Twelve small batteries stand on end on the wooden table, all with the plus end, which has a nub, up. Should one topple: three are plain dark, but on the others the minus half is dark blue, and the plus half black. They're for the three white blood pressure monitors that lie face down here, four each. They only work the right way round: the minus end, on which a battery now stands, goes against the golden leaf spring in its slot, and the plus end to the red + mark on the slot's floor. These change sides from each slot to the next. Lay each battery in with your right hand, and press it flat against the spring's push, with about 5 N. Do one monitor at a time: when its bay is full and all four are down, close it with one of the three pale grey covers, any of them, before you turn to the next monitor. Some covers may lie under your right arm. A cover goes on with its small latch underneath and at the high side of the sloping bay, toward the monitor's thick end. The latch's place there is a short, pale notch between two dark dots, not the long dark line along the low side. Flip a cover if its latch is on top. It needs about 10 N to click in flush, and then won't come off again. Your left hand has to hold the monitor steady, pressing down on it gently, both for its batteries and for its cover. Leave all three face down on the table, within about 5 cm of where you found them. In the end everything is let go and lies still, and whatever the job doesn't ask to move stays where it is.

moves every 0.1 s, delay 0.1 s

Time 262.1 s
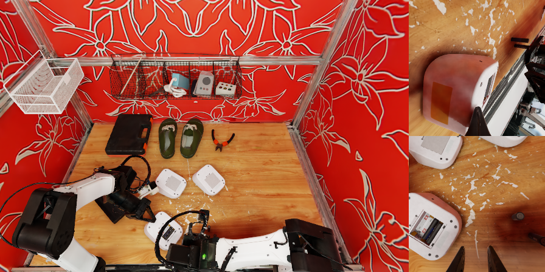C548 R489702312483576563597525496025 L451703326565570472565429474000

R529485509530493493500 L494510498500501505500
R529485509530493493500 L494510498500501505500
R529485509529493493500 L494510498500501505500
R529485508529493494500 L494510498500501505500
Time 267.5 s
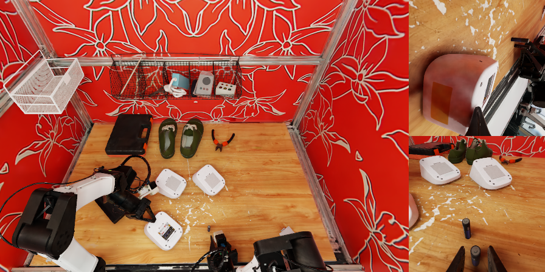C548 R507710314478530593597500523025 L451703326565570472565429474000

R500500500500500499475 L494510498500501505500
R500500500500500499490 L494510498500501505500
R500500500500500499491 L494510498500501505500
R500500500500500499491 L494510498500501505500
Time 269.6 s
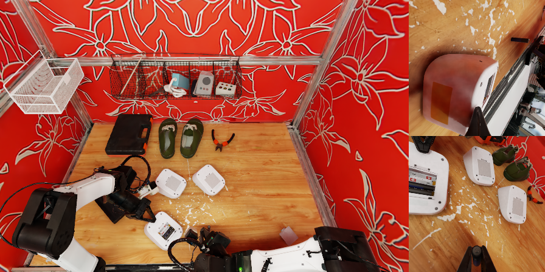C548 R495697315462550578559448562009 L451703326565570472565429474000

R473502496497479478491 L494510498500501505500
R473501496497479479491 L494510498500501505500
R473501497497479479491 L494510498500501505500
R474501497497479480491 L494510498500501505500
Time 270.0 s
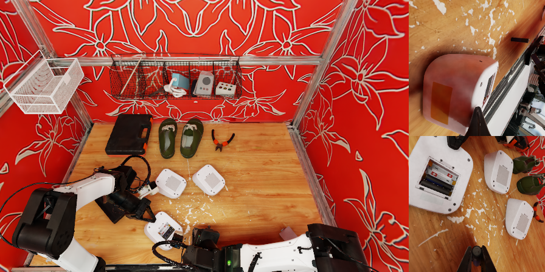C548 R488697315462560571534438571009 L451703326565570472565429474000

R475502497497479480491 L494510498500501505500
R475502497496479479491 L494510498500501505500
R475503497496479479491 L494510498500501505500
R476502497496479479491 L494510498500501505500
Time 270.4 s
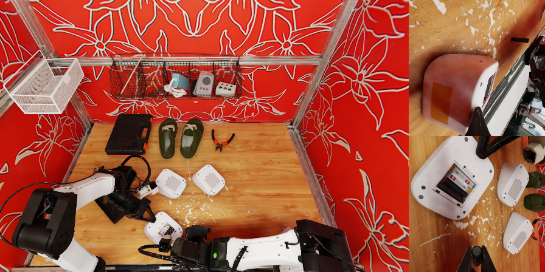C548 R481698315465569563506434575009 L451703326565570472565429474000

R478503497496479479491 L494510498500501505500
R479504497496479479491 L494510498500501505500
R479504498496479479491 L494510498500501505500
R479504498496479479491 L494510498500501505500
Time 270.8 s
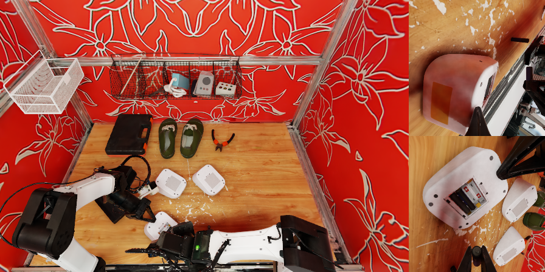C548 R474698315470577557478437574009 L451703326565570472565429474000

R480504498496480478491 L494510498500501505500
R481504498496480478491 L494510498500501505500
R483506498496480478491 L494510498500501505500
R485507498496480477491 L494510498500501505500
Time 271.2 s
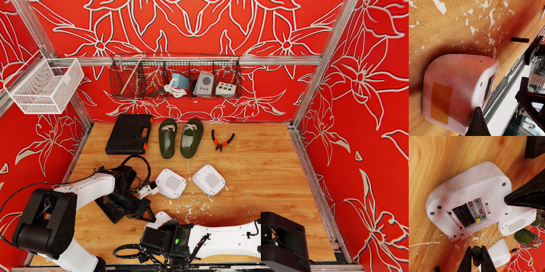C548 R467698315477582553456443569009 L451703326565570472565429474000

R487508499496481477491 L494510498500501505500
R489509499495481477491 L494510498500501505500
R495513499495486483491 L494510498500501505500
R499516500495491489491 L494510498500501505500
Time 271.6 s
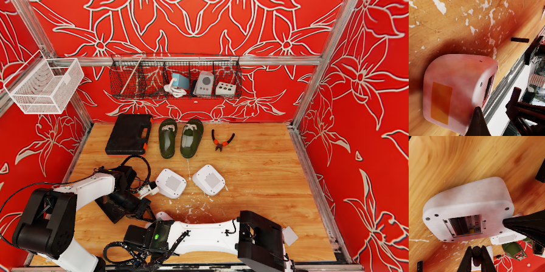C548 R460700315487586549431456558009 L451703326565570472565429474000

R502517500495495494491 L494510498500501505500
R499513501495497497491 L494510498500501505500
R497512501496498499491 L494510498500501505500
R496512501496499500491 L494510498500501505500
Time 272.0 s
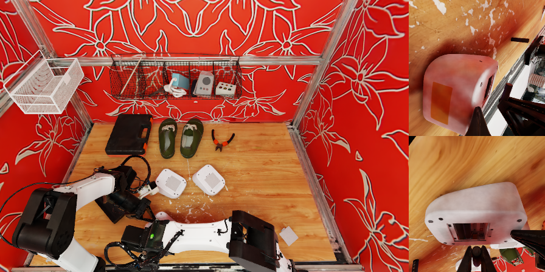C548 R460704316491587548425463555009 L451703326565570472565429474000

R495513501496499501491 L494510498500501505500
R495512501496499501491 L494510498500501505500
R495511501496500501491 L494510498500501505500
R496512501496500501491 L494510498500501505500
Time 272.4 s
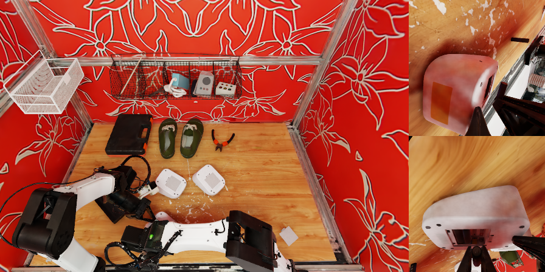C548 R460705316491587548425463554009 L451703326565570472565429474000

R497511501496500501491 L494510498500501505500
R497508501496500501491 L494510498500501505500
R498507500496500501491 L494510498500501505500
R499507500496500501491 L494510498500501505500
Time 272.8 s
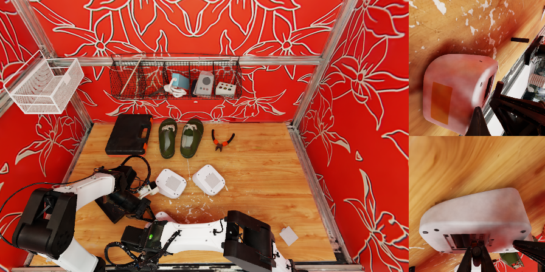C548 R459706316491587548425463554009 L451703326565570472565429474000

R499507500496500501491 L494510498500501505500
R499507500496500501491 L494510498500501505500
R499507499496499500491 L494510498500501505500
R500506499497499499491 L494510498500502505500
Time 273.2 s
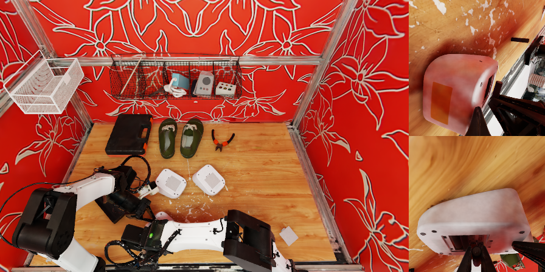C548 R459707317490588547426462555009 L451703326565570472565429474000

R501505498 L494510498500501505500
R501502498 L494510498500501505500
L494510498500501505500
L494510498500501505500
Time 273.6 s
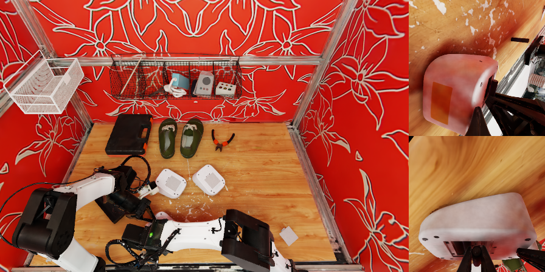C548 R459708316491589544425464556009 L451703326565570472565429474000

L494510498500501505500
R501501502 L494510498500501505500
R501502504500501500491 L494510498500501505500
R501502504 L494510498500501505500
R500501504 L494510498500501505500
R500501502 L494510498500501505500
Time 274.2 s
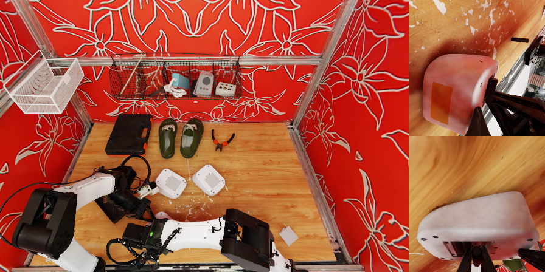C548 R459709317491589544425465556009 L451703326565570472565429474000

L494510498500501505500
L494510498500501505500
L494510498500501505500
L494510498500501505500
L494510498500501505500
L494510498500501505500
L494510498500501505500
L494510498500501505500
R500500500500501500514 L494510498500501505500
R500500500500501500512 L494510498500501505500
R500500500500500500510 L494510498500501505500
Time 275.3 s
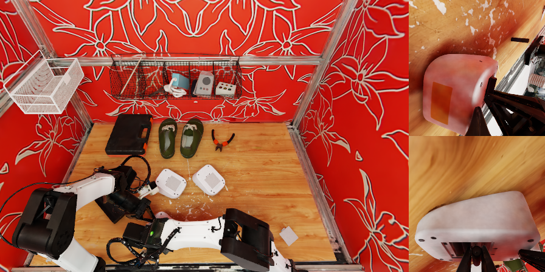C548 R459709317491589544425465556015 L451703326565570472565429474000

L494510498500501505500
L494510498500501505500
L494510498500501505500
R506492503499499503500 L494510498500501505500
R512486506498498506500 L494510498500501505500
